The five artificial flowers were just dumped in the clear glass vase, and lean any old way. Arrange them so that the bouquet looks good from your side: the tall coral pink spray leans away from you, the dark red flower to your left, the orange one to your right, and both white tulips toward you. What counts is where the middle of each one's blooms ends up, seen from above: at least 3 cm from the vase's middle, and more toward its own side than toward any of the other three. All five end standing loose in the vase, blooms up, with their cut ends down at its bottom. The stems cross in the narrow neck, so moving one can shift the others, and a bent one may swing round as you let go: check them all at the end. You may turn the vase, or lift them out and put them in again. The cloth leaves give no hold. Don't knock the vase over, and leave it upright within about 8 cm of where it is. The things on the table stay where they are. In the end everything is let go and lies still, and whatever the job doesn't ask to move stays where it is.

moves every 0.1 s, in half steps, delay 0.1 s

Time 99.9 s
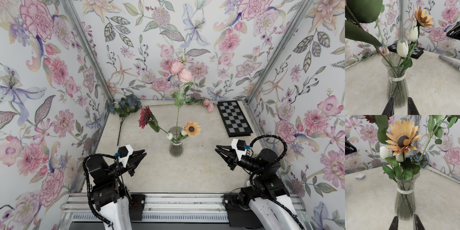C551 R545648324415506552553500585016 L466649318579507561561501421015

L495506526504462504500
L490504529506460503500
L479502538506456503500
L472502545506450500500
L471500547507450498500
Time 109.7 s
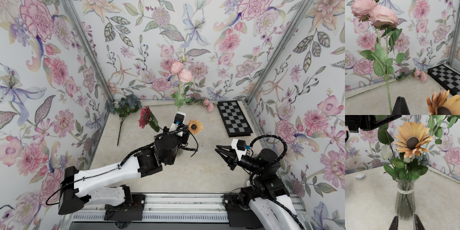C551 R545648324415506552553500585016 L507615345531503595595506469000

L508482497495500506500
L507520498492500512500
L506520500493500510500
L506514500496500507500
L504506498
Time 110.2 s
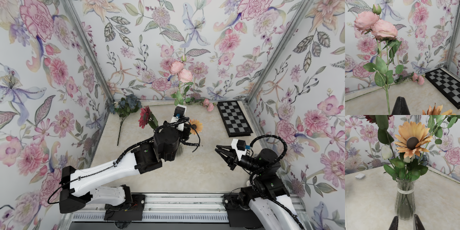C551 R545648324415506552553500585016 L508613344531505595595507468000

L504504498
hold
L500494500
L497490500
L497492500
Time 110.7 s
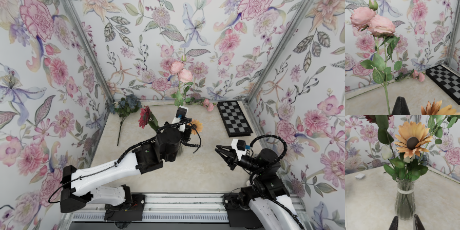C551 R545648324415506552553500585016 L509614344532506595594508468000

L497494500
hold
hold
L489516479507494501518
L478536458514486502518
L477538460514486502512
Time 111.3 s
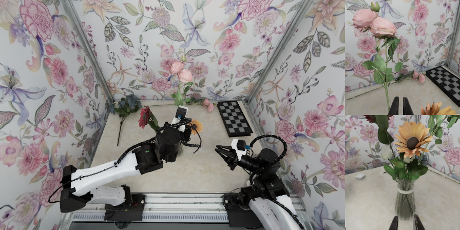C551 R545648324415506552553500585016 L509615342531505595595508469011

L475544466513486504500
L475542471513488501500
L476548473513490501500
L486560474513492504500
L489562479513492504500
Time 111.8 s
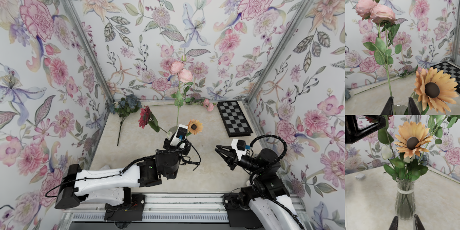C551 R545648324415506552553500585016 L507628334527499596595515474017

L492558482513494504500
L501566493512496508500
L504570501512496511500
L506572505510498512500
L506570517509498514500
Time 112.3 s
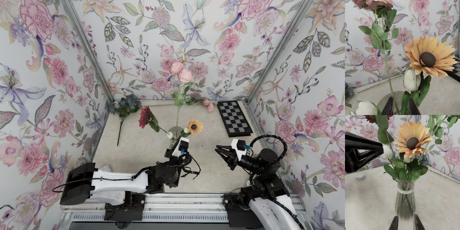C551 R545648324415506552553500585016 L508644332524496597594524477017

L505556527509498511500
L504546531507498510500
L503540530506500508500
L504526517505502507500
L504518517503504506500
